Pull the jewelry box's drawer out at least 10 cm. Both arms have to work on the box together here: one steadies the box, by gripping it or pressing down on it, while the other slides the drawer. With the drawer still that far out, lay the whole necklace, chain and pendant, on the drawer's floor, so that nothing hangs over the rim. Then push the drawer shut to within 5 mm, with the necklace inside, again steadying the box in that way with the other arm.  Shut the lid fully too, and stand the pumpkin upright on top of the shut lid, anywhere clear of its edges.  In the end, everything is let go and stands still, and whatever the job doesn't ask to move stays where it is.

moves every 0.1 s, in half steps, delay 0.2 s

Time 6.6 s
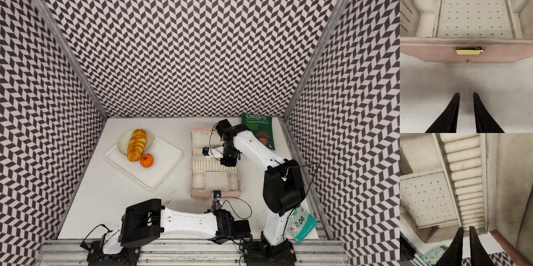C551 R529696359497600508519493598004 L514713313500579561600500499023

R501544517 L511516543
R504538511 L508516538502506501500
R504536508 L506518534
R506538502 L505518528
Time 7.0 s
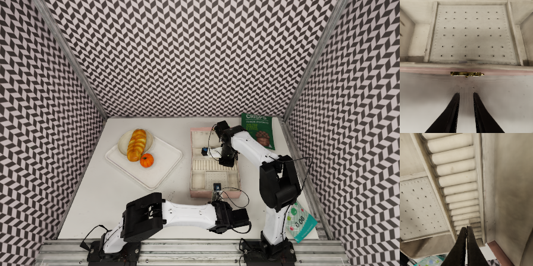C551 R528701363497600509519492598000 L515714320501579562600500499023

R506538500497502500500 L506514521
R507536495496502499500 L508512512
R507532498 L508512509
R507528498 L505514509498502499500
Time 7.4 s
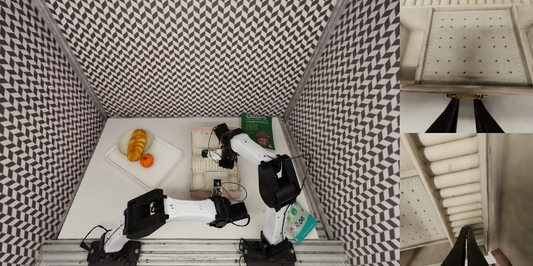C551 R528705362497600509519492598000 L515716325500578562600501498023

R507528495 L501516511497502500500
R507528495 L500516513
R507528495 L502514510497502500500
R507528495 L505510504
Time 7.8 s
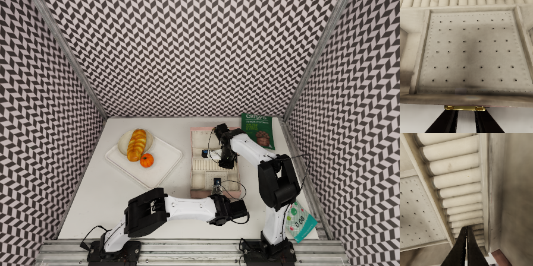C551 R528705362497600509519492598000 L514717327499578562600502498023

R507528495 L506510502
R507528495494502500500 L507506501
R507528495 L507506501
R507528495 L507506501
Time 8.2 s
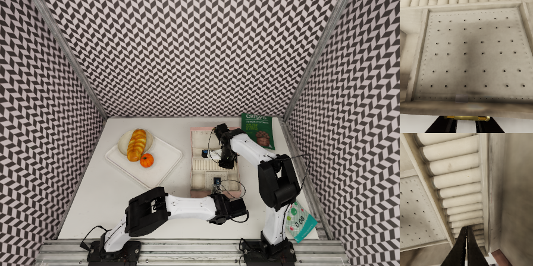C551 R528705362497600509519492598000 L514718328499579562600504497023

R507528495 L507504501
R507528495 L506504502
R507528495 L504502501
R507528495 L504502501
R507528495
R507528495
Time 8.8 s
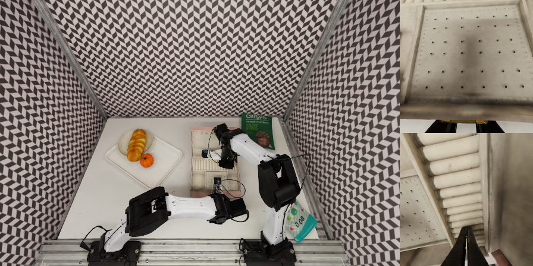C551 R528705362497600509519492598000 L515718328500579561600503497023

R507528495
R507528495
R507528495
R507528495 L499500502502500501477
R507528495 L499500502502500501477
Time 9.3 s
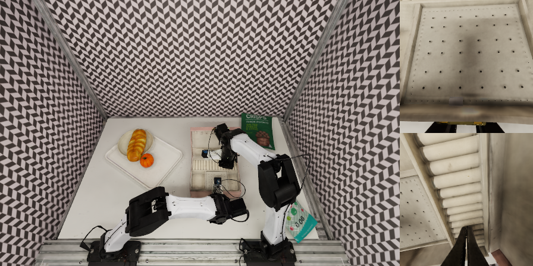C551 R528705362497600509519492598000 L515718328500579561600502497023

R507528495494502500500 L496498502502500501493
R507528495494502500500 L499500502502500501495
R507528495494502500500 L499498502502500501495
R507528495494502500500 L499498502500500500495
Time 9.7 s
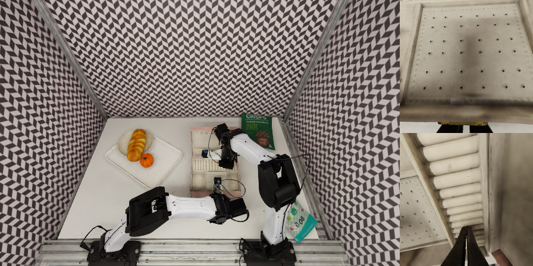C551 R528705362497600509519492598000 L515718328500579561600502497005

R507528495494502500500 L492498478500500503495
R507528495494502500500 L488498456500500506495
R507528495494502500500 L485498430
R507528495494502500500 L481498414500498506495
R507528495494502500500 L481500398493500505495
R507528495494502500500 L480500400488500505495
R507528495494502500500 L479502422486500507495
R507528495494502500500 L482500428485500506495
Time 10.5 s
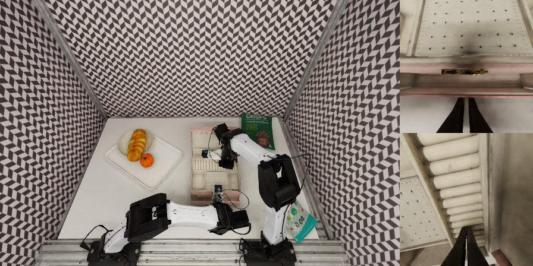C551 R528705362497600509519492598000 L515718318500579561600503497006

R507528495494502500500 L485500430483500504495
R507528495494502500500 L485500427482500503495
R507528495494502500500 L487500432479500503495
R507528495494502500500 L489498436480500502495
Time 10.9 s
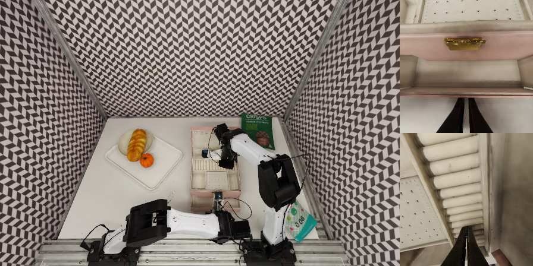C551 R528705362497600509519492598000 L515718312500579561600502497006

R507528495494502500500 L489496441480500502495
R507528495494502500500 L492496441480500502495
R507528495494502500500 L492496441480500502495
R507528495494502500500 L495496441479500500495
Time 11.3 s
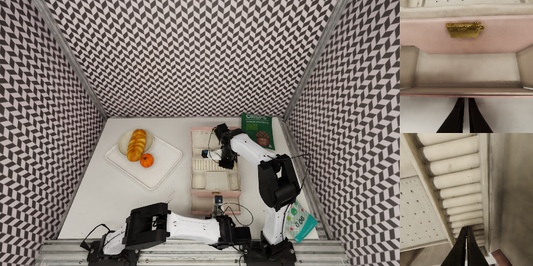C551 R528705362497600509519492598000 L515718308500579561600502497006

R507528495494502500500 L496494442480500499495
R507528495494502500500 L496494449482500500495
R507528495494502500500 L496494455482500500495
R507528495494502500500 L496494458482500500495
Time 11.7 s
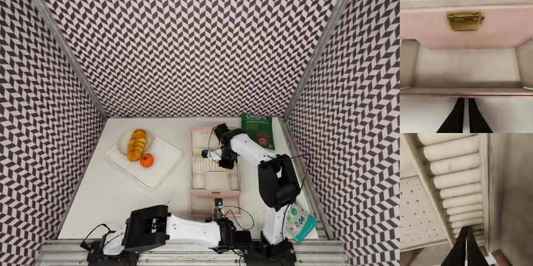C551 R528705362497600509519492598000 L514718305500580560600502497006

R507528495494502500500 L497494461482500500495
R507528495494502500500 L497494461482500500495
R507528495494502500500 L497494461483500501495
R507528495494504500500 L495496465484500500495
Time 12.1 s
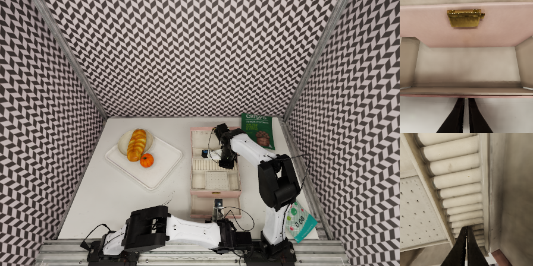C551 R528705362497600509519492598000 L514718305500580560600502498006

R507528495493504499500 L495498472486502501495
R507528495493502499500 L495498481489502501495
R507528495494502500500 L495498488492502501495
R507526495 L496498492494502500495
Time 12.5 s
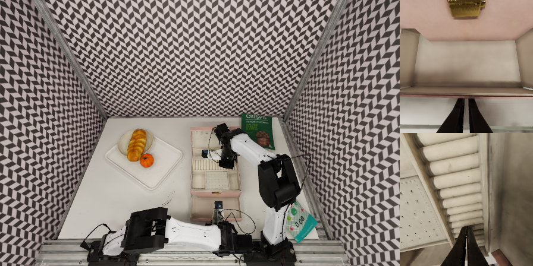C551 R528705362497600509519492598000 L515718301500582557600501498006

R507528495494502500500 L495498496
R507528495494502498500 L497498500
R507528495494502498500 L496498505
R507528495494502498500 L496498505
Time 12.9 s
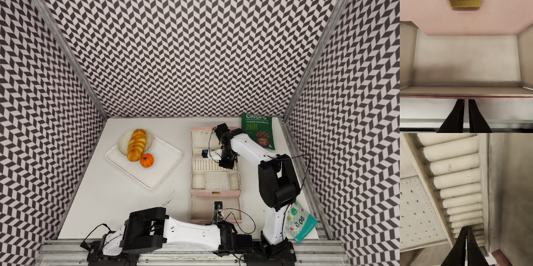C551 R528705362496600509519492598000 L514718299501585553600501498006

R507528495494502498500 L496498505
R507528495494502498500 L496498507
R507528495494502498500 L498498506
R507528495494502498500 L498498506
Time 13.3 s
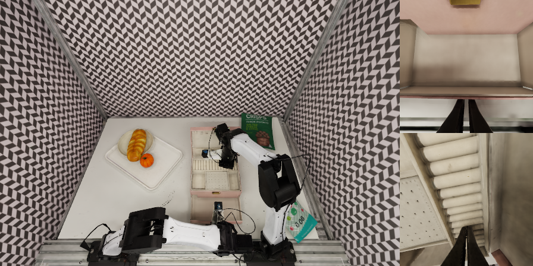C551 R528705362496600509519492598000 L514718299501585552600500498006

R507528495494502498500 L498498506
R508528494494502498500 L498498506
R507528495494502498500 L498498506
R507528495494502498500 L498498506
R507528495494502498500 L498498506
R507528495494502498500 L498498506
R507528495494502498500 L498498506503500503531
R507526495494502498500 L498498506503500503531
R507526495494502498500 L500498506503498500522
R507526495494502498500 L509498505502496494500
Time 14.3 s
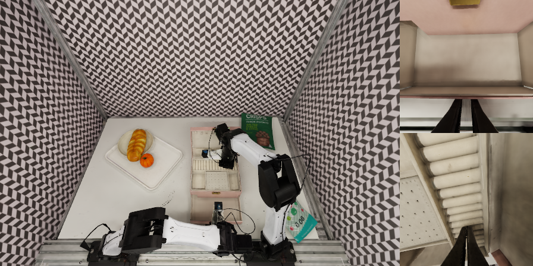C551 R528705362496600509519492598000 L514718299500585552600503496024

R507526495494502498500 L510500503501496493500
R507526495496502499500 L510500503501496493500
R507526495496502499500 L510500503501496493500
R507528495494502498500 L511478491497502495500
R507528495494502498500 L511458475490508497500
R507528495494502498500 L491446479481520497500
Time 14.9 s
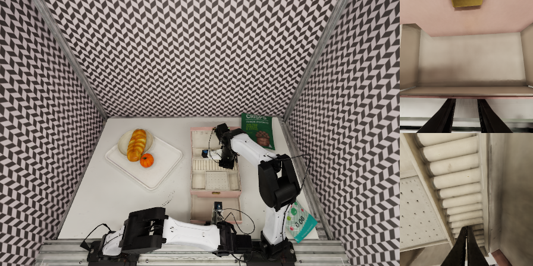C551 R528705362496600509519492598000 L513718299499585553600504496036

R507526495494502498500 L473442483471532497500
R507526495494502498500 L443460497468538504500
R507528495494502498500 L431484508467540509500
R507528495494502498500 L439502514471536512500
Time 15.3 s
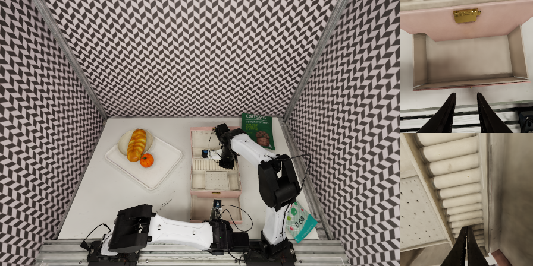C551 R528705362496600509519492598000 L510709298505588548599501487036

R507526495494502498500 L440508510471538512500
R507526495494502498500 L441502508471540510500
R507526495494502498500 L445500506472538505500
R507526495494502498500 L444498511473538504500
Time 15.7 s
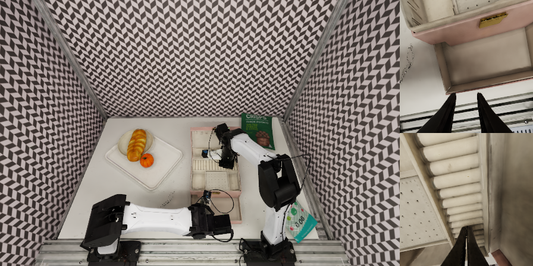C551 R528705362496600509519492598000 L497706303505593537596506473036

R507526495496502499500 L443500512473540504500
R507526495496502499500 L451504509475538502500
R507528495494502498500 L449506512475536502500
R507526495494502498500 L446508515476538504500
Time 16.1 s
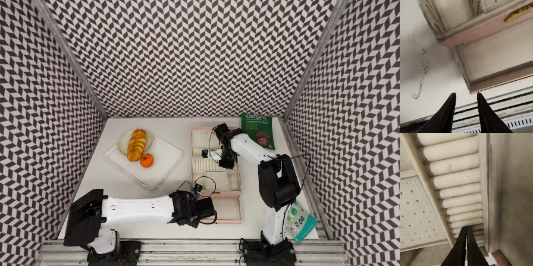C551 R528705362496600509519492598000 L485705308505596527592506460036

R507526495494502498500 L439512517476538504500
R507526495494502498500 L435512519476538504500
R507526495494502498500 L432512516476538504500
R507526495494502498500 L431514518476540504500
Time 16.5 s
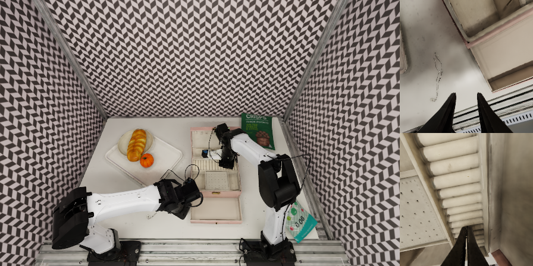C551 R528705362496600509519492598000 L475705314505598519586505450036

R507526495496502499500 L436516517479538503500
R507526495 L447518513482536503500
R508528494494502498500 L461518509483534501500
R507528495494502498500 L472516505486530498500
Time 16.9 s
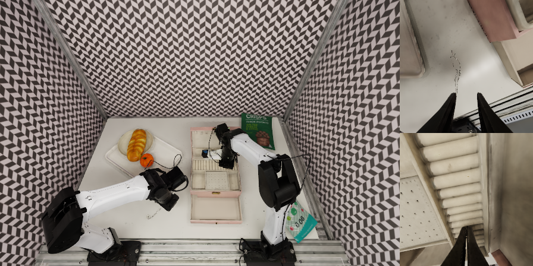C551 R528705362496600509519492598000 L462706321503599512580505440036

R507526495494502498500 L479514503487524497500
R507526495494502498500 L491512495488520495500
R507526495494502498500 L501518490488514495500
R507528495494502498500 L507522485490510494500
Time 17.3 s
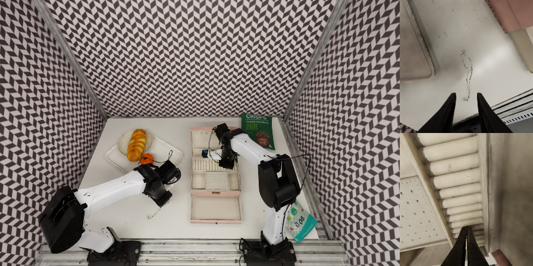C551 R528705362496600509519492598000 L455707324501600509573505432036

R507526495494502498500 L509528486490506494500
R507526495494502498500 L512528489491504492500
R507526495494502498500 L515528494492504491500
R507526495496502499500 L515530494492504491500
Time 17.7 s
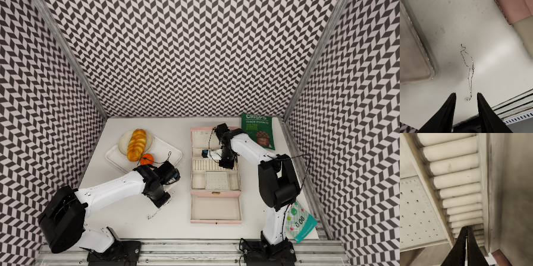C551 R528705362496600509519492598000 L454709323500600507570505429036

R507528495496502499500 L514528496492502491500
R507528495494502498500 L515524494491502492500
R507528495494502498500 L517518496491502492500
R507528495494502498500 L516516493491502492500
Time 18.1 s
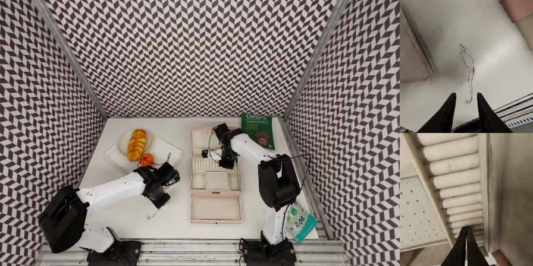C551 R528705362496600509519492598000 L453711324500600508570505429036

R507526495494502498500 L516514493491502492500
R507526495494502498500 L516514493491502492500
R507526495494502498500 L512512495492502494500
R507526495494502498500 L508508496495502496500
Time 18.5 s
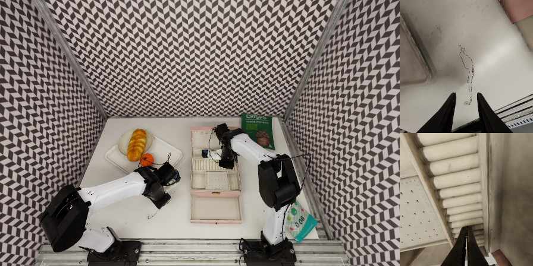C551 R528705362496600509519492598000 L454712324501600507570504429036

R507526495494502498500 L505504497
R507526495494502498500 L501502496
R507526495496502499500
R507526495
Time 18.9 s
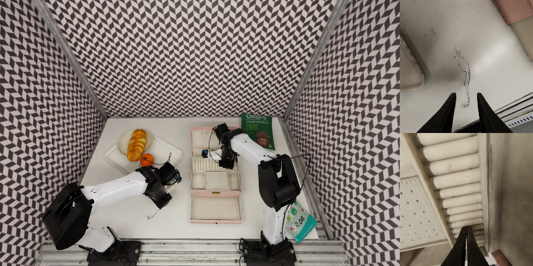C551 R528705362496600509519492598000 L456713323504600504570500428036

R507526495494502498500
R507526495494502498500
R507528495494502498500 L496506499
R507526495494502498500 L493510496
R507526495494502498500 L494512495
R507526495494502498500 L495510496
R507528495494502498500 L497510500
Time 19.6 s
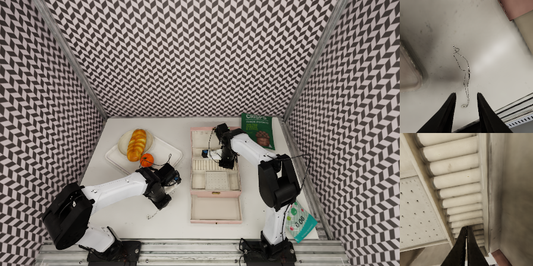C551 R528705362496600509519492598000 L455714322503600503570500428036

R507526495496502499500 L499508502
R507526495494502498500 L497508500501500498495
R507528495494502498500 L499510502501500498495
R507526495494502498500 L497508500
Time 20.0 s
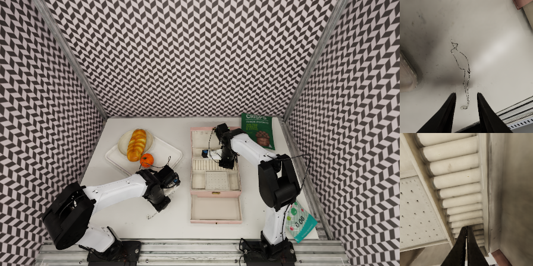C551 R528705362496600509519492598000 L454717321502600502570500428035

R507526495494502498500 L498510499
R507526495494502498500 L497512500
R507526495494502498500 L499510502
R507526495494502498500 L500512503
